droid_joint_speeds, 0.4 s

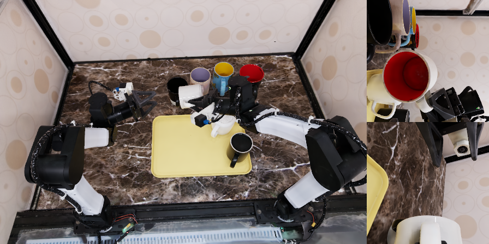R joints 28 92 51 17 -37 -84, 348 -12 176, 37 87 -33, 47 14 87, 15. L joints -5 99 37 58 59 -87, 374 128 181, 43 -90 -3, 2 -3 100, 49. Camera -111 33 837, 51 -1 -86, -5 -100 -2

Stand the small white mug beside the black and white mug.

[-0.01, 0.03, -0.01, 0.11, -0.01, 0.04, 1.00, 0.01, 0.00, 0.00, 0.00, 0.01, 0.00, 0.47]
